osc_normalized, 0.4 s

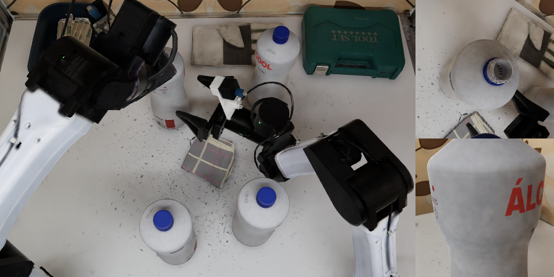R 405 36 144, 46 89 7, 89 -45 -3, 90. L 365 104 311, 62 -4 -79, 40 -85 36, 30. Camera -1 -2 854, 40 1 -92, 0 -100 -1

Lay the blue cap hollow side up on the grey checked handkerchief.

[-0.071, -0.204, 0.218, 0.035, 0.136, 0.033, -1.00, -0.061, 0.017, 0.071, -0.265, 0.126, -0.015, 0.70]
